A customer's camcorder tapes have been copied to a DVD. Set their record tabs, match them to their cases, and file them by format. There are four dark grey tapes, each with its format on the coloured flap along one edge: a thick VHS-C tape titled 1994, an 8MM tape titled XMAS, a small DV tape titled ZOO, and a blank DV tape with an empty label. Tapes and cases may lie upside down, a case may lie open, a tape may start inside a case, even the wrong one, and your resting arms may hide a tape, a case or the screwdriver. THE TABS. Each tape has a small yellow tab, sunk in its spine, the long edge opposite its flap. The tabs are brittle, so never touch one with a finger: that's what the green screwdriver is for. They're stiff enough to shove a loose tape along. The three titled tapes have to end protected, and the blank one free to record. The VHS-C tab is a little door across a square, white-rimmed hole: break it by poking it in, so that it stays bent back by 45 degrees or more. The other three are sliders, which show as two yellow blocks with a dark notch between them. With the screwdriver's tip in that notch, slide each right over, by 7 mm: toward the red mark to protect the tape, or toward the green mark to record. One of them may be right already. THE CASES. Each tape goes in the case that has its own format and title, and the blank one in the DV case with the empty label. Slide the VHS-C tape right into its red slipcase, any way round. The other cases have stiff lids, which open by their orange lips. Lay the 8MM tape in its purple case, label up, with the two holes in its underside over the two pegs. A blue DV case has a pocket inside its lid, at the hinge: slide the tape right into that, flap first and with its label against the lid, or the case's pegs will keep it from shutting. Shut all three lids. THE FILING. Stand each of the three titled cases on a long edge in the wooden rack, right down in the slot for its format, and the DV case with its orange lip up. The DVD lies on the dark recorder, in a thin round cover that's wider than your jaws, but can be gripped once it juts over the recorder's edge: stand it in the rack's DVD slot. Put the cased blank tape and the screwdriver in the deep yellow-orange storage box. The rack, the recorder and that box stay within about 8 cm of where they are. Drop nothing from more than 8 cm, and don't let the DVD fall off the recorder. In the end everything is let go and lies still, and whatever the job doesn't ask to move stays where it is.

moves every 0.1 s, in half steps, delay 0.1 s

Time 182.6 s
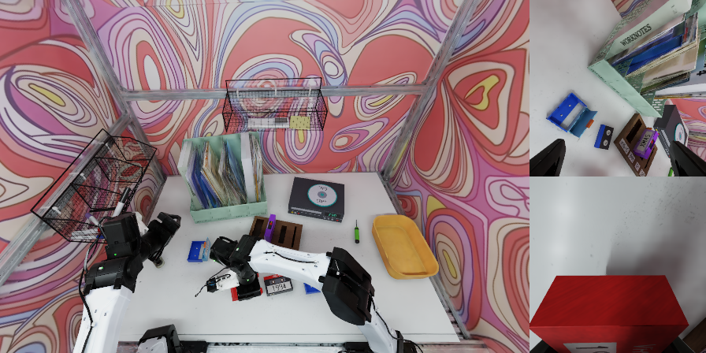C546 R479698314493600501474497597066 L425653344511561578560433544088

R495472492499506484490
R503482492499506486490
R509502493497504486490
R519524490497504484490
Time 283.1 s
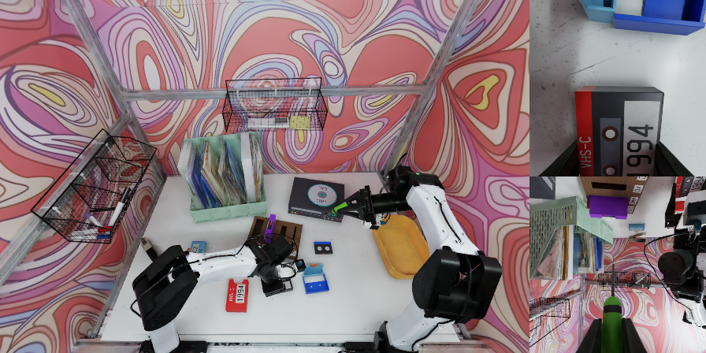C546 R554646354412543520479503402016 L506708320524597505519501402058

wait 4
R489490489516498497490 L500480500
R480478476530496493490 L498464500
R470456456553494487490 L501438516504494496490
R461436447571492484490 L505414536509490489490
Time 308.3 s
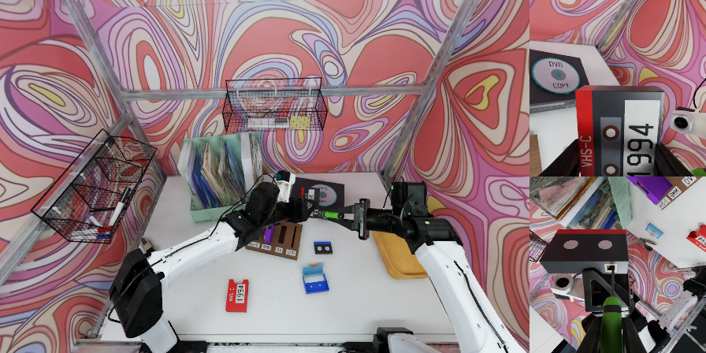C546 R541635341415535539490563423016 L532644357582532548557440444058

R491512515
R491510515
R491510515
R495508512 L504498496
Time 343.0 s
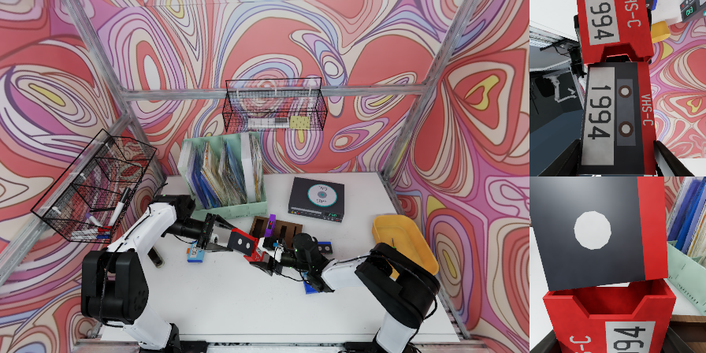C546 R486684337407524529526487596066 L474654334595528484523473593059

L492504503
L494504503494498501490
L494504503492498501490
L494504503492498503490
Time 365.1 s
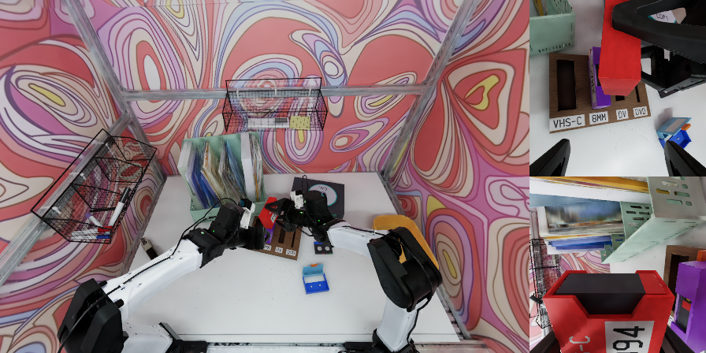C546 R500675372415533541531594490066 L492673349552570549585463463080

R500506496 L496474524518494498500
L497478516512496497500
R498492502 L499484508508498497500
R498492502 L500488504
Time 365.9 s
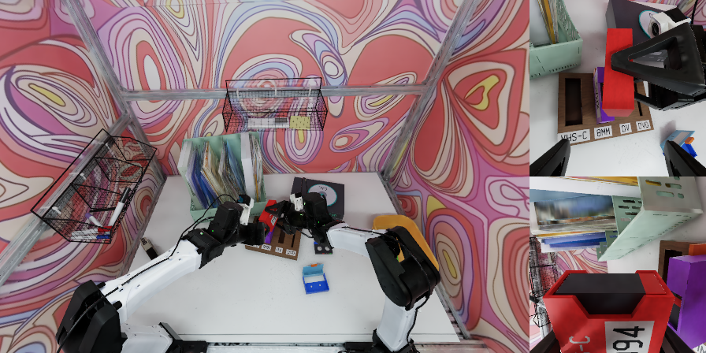C546 R500677371415533540532594488066 L491669352551565557586467461080

hold
hold
L500502498498500500474
L500502498498500500474
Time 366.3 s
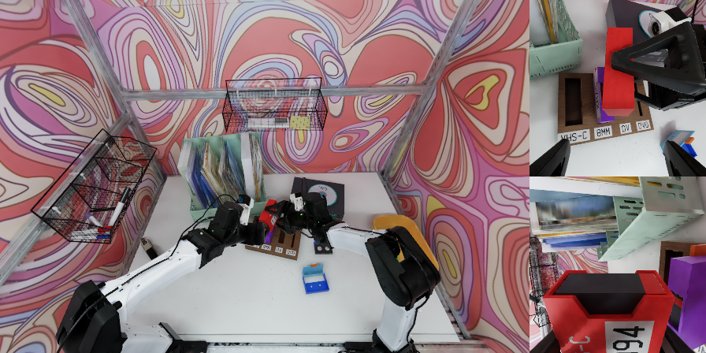C546 R500677371415533540531594489066 L491669352551565557586467461074

L500502498498500500487
hold
hold
hold
L510510517
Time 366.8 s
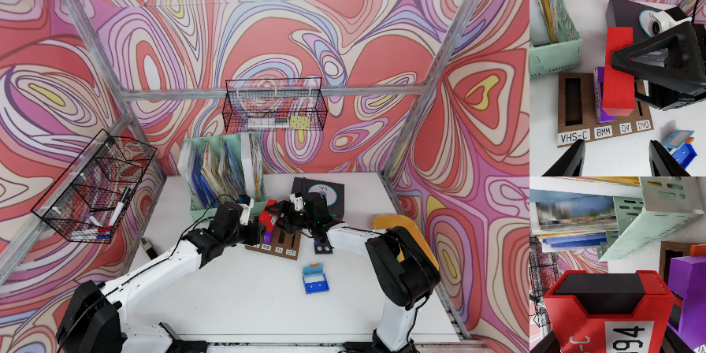C546 R500677371415533540531594489066 L491669352550565556586467461055

L519518536498502502500
L530528546
L540530547
L540520539506504497500
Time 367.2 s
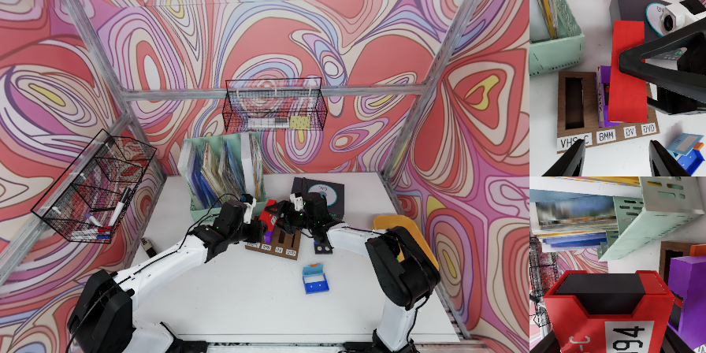C546 R500677371415533540531594489066 L493675356548569554587468463055

L537510535508504495500
L531496527510504495500
L526488520508504495500
L519484514508504495500
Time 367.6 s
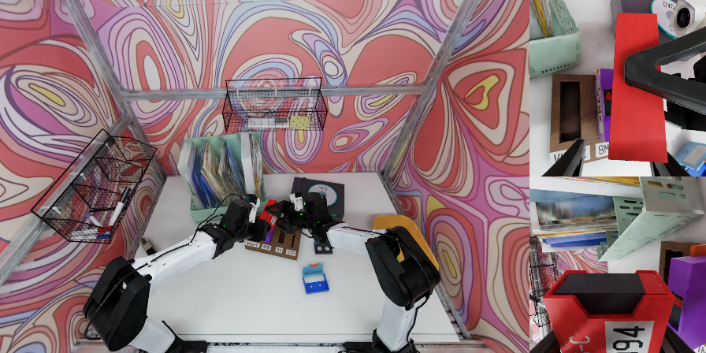C546 R500677371415533540531594489066 L495678359548569554587468463055

L517486513506504495500
L517492509506504497500
L517492509504504498500
L515494507
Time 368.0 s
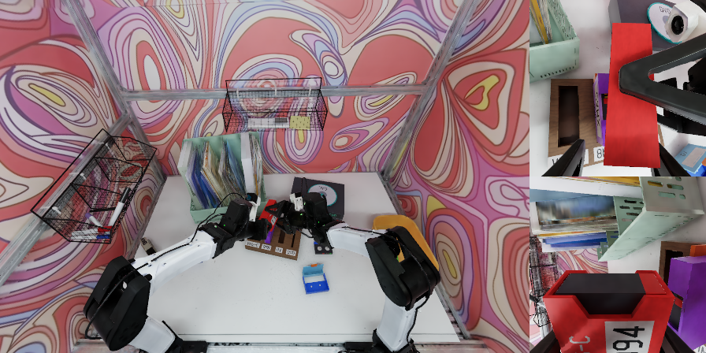C546 R500677371415533540531594489066 L496677360549567555587468462055

L510496505
L506500501
L504500500
hold
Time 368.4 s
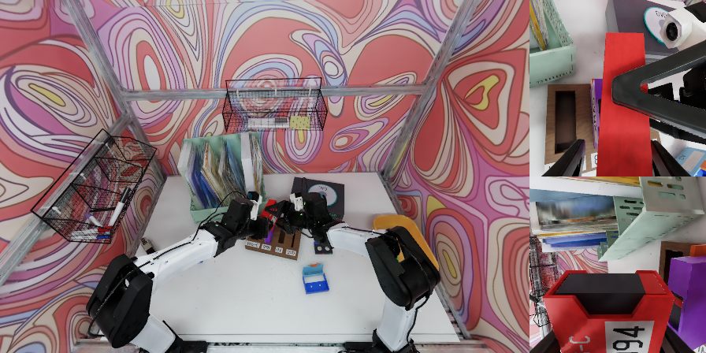C546 R500677371415533540531594489066 L497677361550566556586467461055

hold
hold
L498502498500500500460
L498502498500500500460
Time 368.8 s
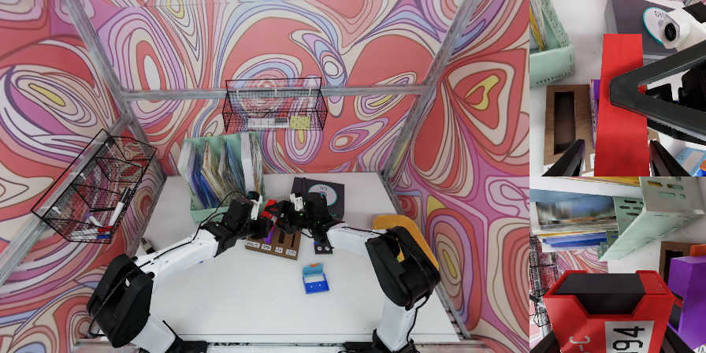C546 R500677371415533540531594489066 L498676361550566556586467461035

L498502498500500500464
L496502500500500500472
L496502500500498500472
L496502500500498500472
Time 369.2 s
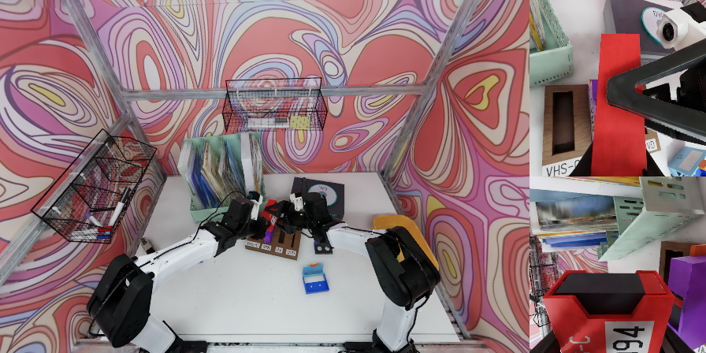C546 R500677371415533540532594489066 L498676361551566555586467461028

hold
hold
hold
hold
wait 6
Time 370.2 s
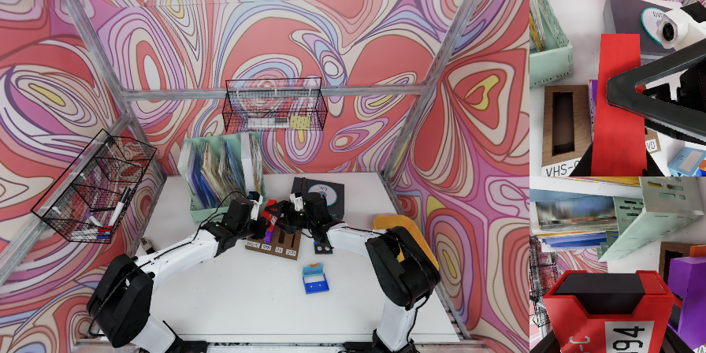C546 R500677371415533540532594489066 L498676361551566555586467460028

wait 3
R498498498500500500522
R498498500500500500522
R500498500500500500519
L502490502
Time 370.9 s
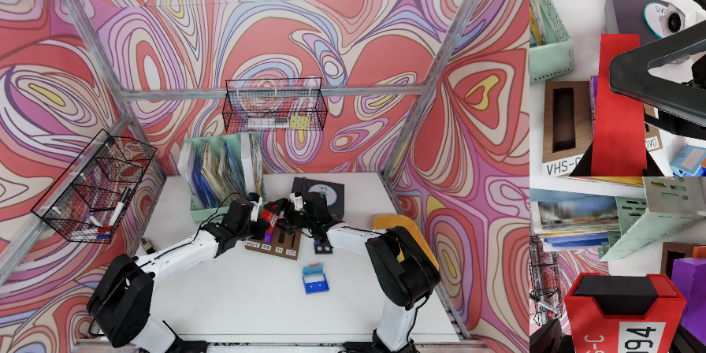C546 R500676371414533540531594490086 L497678360550567554586467461028

R502504498 L504488504
R502504498 L502488504
R502504498 L502488504
R502504498 L502490504
R515500493 L502490504
R529494485 L502490504
R548486474 L478486496500496504490
R563480466 L453484486499490508490
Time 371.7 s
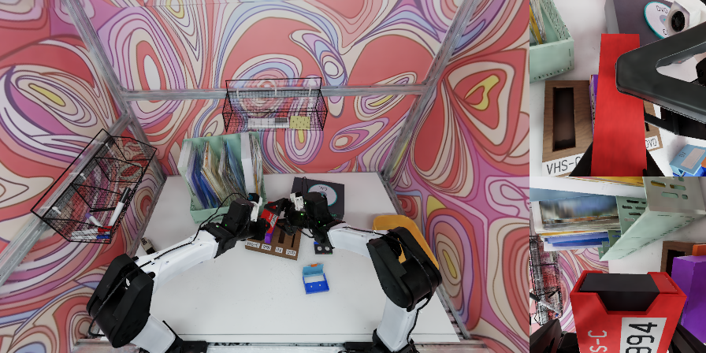C546 R502675370414533540531594489086 L497678360550567554586467461028

R570466472501508490500 L419486465495484514490
R568464478500514482500 L393492451492478519490
R574458473497524468500 L397534465488476523490
R586456474496534458500 L413574488484476525490
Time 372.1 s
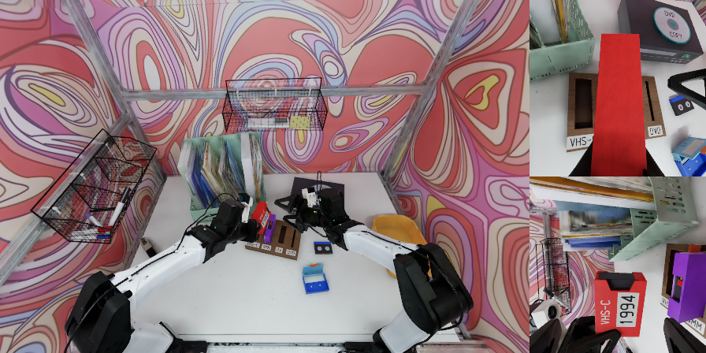C546 R511662366417532546533594493086 L486672355543569559590471468028

R602454467496542450500 L458610520484482519490
R613454460495544446500 L492626543485490515490
R607480457491538449500 L512610549493494507490
R597506457486532453500 L518584549
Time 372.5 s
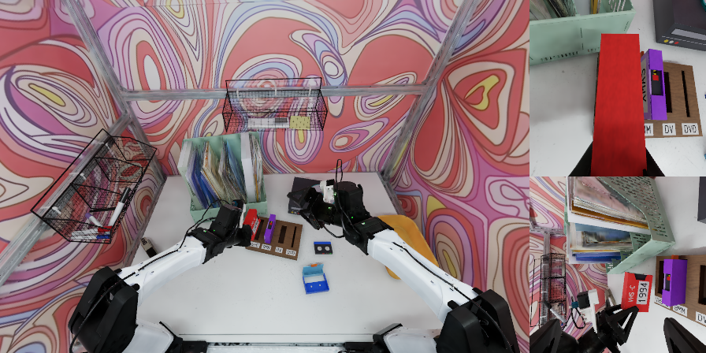C546 R523648361432540561545589492086 L482686357532577555594477476028

R568538472483522463500 L511540535506498497490
R545550484484516473500 L504516526508498497490
R528544494486510481500 L499508516506498497490
R518534498491506487500 L497512510
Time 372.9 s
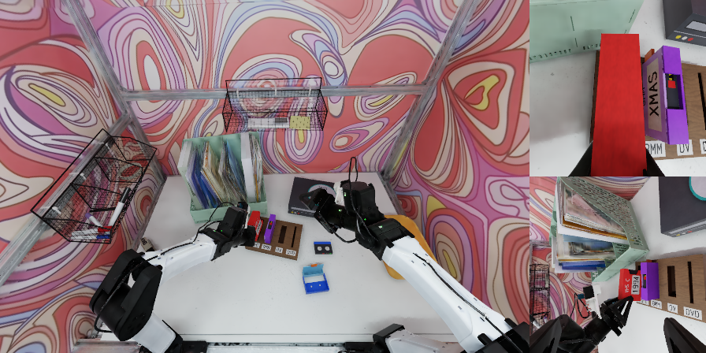C546 R531646357444550566555582484086 L484692361533577555594477476028

R514526499493504491500 L495516506
R510522501495502490500 L492518505
R508520501495502492500 L492518503
R506516501495502494500 L494516501
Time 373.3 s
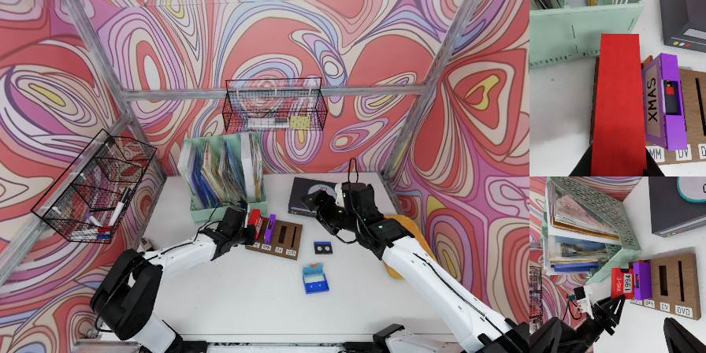C546 R532648357446553566557580482086 L484692362533575557594477476028

R504512502 L498510498
R502508502
R500506502
hold
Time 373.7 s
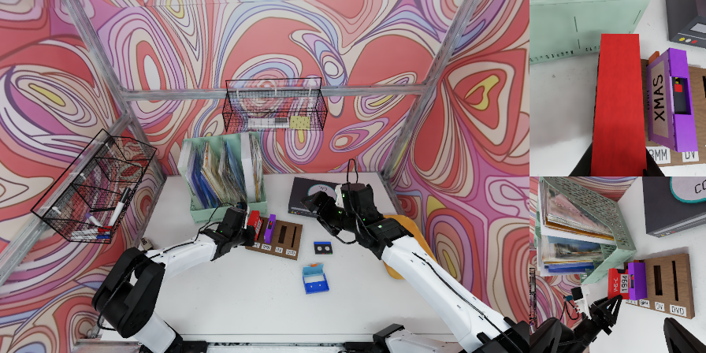C546 R533650357448556565559578480086 L483694362532576556595477477028

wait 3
L506500501
L512498503
L516496505502502500490
L514492505
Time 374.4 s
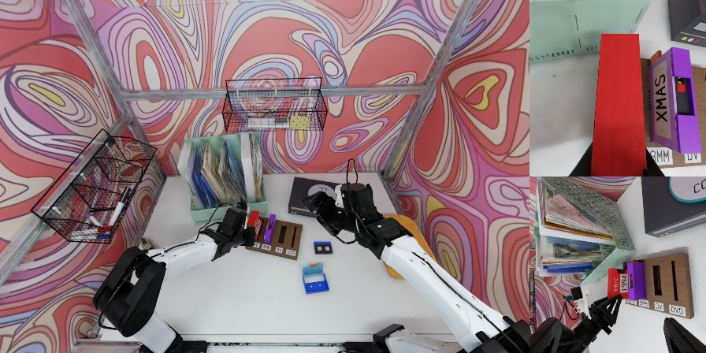C546 R533650357448556565559578480086 L483695362532577556595478477028

L513488507
L511486507
L511486507
L511486507
L511486507
L511486507
L508488505
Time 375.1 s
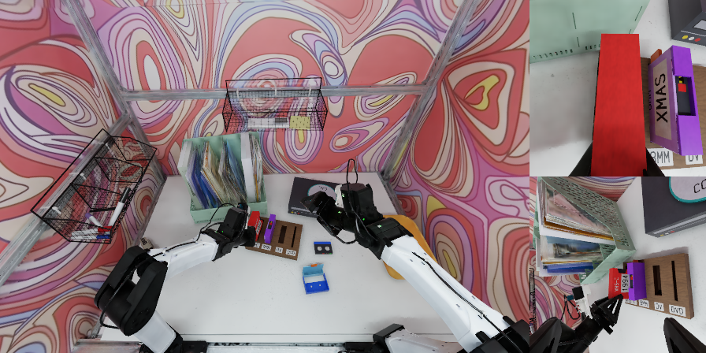C546 R533650357448556565559578480086 L484695363532576556595478477028

L506490503
L502496502
hold
hold
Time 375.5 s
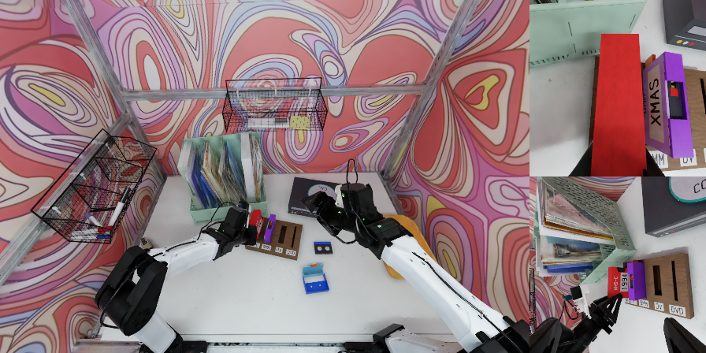C546 R533650357448556565559578480086 L485694363532575557594477476028

hold
L500502500
L500506500
L500512500
L500518500
L498518498
L498514496
L495512494
